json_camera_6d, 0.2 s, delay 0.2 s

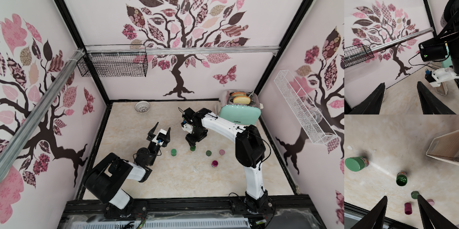R 134 164 901, -1 65 76, 78 -48 41, 61. L -47 66 790, 37 -85 37, 89 43 11, 61. Camera 890, -1 -64 -77
{"right": {"position": [0.134, 0.164, 0.901], "rotation": [-0.628, -0.596, 0.500, 0.778, -0.475, 0.411], "gripper": 0.061}, "left": {"position": [-0.047, 0.066, 0.790], "rotation": [0.258, -0.290, -0.921, 0.893, 0.435, 0.113], "gripper": 0.061}}

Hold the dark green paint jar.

{"right": {"position": [0.127, 0.164, 0.912], "rotation": [-0.624, -0.603, 0.497, 0.781, -0.487, 0.391], "gripper": 0.062}, "left": {"position": [-0.047, 0.065, 0.789], "rotation": [0.251, -0.285, -0.925, 0.893, 0.437, 0.108], "gripper": 0.062}}
